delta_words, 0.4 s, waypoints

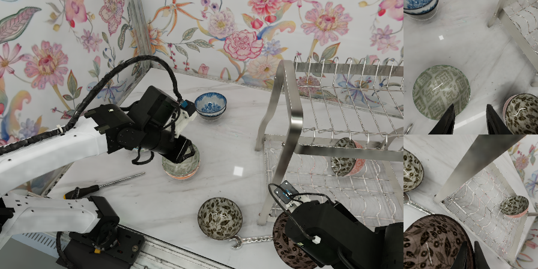R 205 501 213, 4 71 71, 72 -51 47, 9. L -56 552 418, 48 80 36, 74 -15 -65, 38. Camera 717, -2 76 65, 100 2 0

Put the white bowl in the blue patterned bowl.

R right 72 down 6 away 16 tipaway 6 cw 5 tipright 17 close 9 L right 1 down 14 away 1 tipaway 2 ccw 1 tipleft 10 open 1
